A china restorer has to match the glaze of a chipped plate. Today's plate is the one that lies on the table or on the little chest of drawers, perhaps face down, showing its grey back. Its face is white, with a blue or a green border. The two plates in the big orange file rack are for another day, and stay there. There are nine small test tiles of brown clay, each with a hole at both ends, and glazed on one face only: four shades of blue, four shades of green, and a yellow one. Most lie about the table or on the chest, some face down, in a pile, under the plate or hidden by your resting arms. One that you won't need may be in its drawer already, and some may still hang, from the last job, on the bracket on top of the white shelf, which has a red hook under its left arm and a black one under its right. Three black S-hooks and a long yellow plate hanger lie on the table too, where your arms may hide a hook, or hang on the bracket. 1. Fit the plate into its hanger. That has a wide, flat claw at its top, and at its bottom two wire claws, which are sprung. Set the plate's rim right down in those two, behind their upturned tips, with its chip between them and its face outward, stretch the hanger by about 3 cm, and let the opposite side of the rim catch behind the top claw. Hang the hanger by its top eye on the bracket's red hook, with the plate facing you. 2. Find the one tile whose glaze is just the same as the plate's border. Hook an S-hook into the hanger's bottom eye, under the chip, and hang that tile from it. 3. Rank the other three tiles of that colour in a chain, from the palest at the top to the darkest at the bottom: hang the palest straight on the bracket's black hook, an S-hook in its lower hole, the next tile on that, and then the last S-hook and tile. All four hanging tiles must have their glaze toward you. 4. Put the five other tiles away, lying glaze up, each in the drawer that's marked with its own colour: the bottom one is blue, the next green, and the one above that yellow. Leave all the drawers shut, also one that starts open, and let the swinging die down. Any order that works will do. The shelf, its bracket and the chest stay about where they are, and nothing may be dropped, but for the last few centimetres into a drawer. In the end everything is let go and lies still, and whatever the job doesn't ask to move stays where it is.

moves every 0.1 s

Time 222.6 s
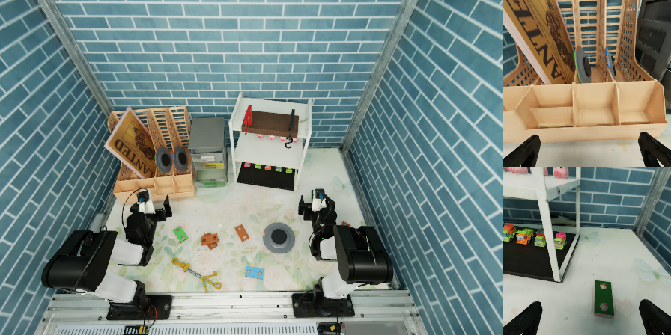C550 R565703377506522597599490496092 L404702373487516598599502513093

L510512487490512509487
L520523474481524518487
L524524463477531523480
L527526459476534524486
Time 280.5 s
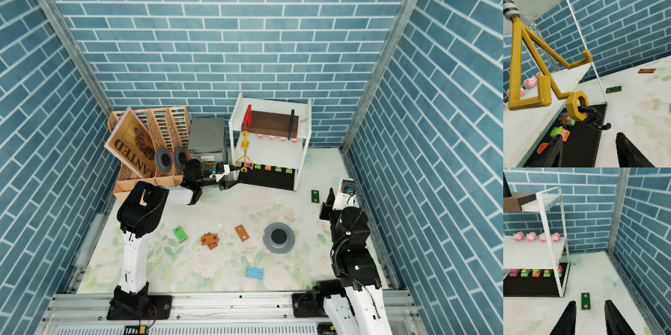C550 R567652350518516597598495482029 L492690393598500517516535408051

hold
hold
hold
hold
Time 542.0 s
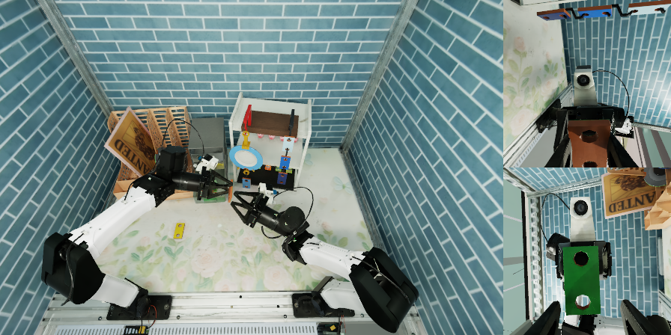C550 R485657344411481542477597496058 L486654351597526503526403501033

R490490508503501501500
R491489508503501501500
R494490508502502501500
R497491507502502501500
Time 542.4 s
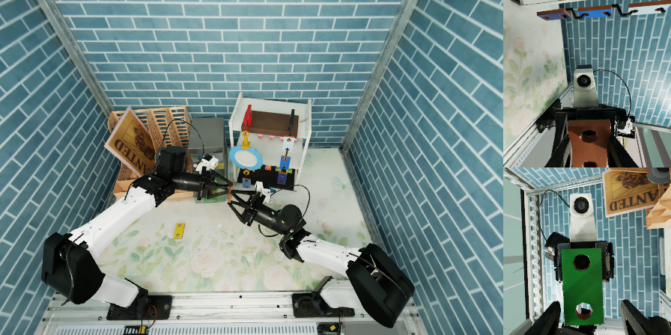C550 R483656344411480541477597497058 L486654351597526503526403501033

R498493506502502501500
R498494506502502501500
R498494506
R498494506
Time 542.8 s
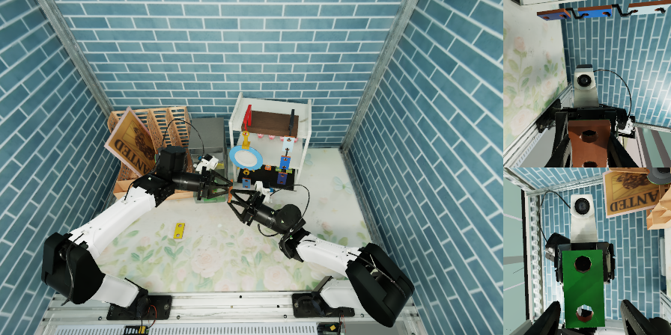C550 R483655345411480541477597497058 L486654351597526503526403501033

R499494505502502501495
R500495503502501501495
R500497501501501500490
R500499501501500500490
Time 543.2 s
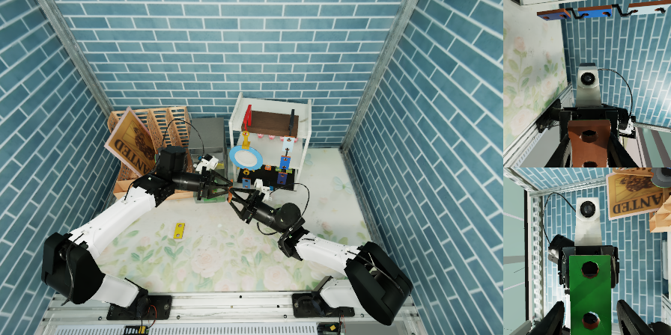C550 R483654346412479542476597499049 L486654351597526503526403501033

R500500500500500500490
R500501500500500500490
R500500500500500500490
R500500500500500500490
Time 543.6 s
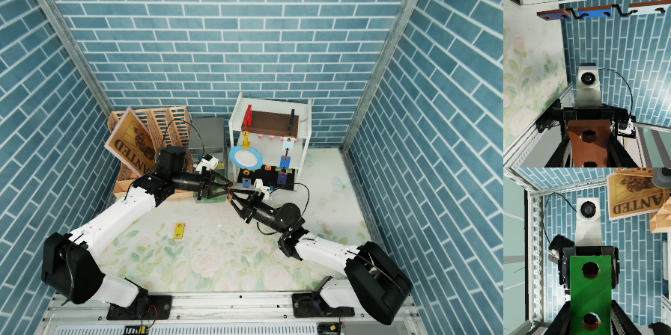C550 R483654346412479542476597499036 L486654351597526503526403501033

R500500500500500500490
R500500500500500500490
R500500500500500500495
R500500500500500500495
